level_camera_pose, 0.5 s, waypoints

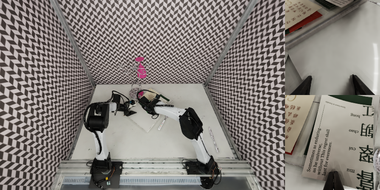R 91 814 512, 26 80 55, 90 1 -43, 0. L -82 854 532, 80 55 22, 21 9 -97, 63. Camera 881, -1 78 63, 100 1 0
R523703378526580555590501457000 L479714383580555522521509403063

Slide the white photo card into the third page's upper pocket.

R522707378525580554591500458000 L479717382577560522522507403065
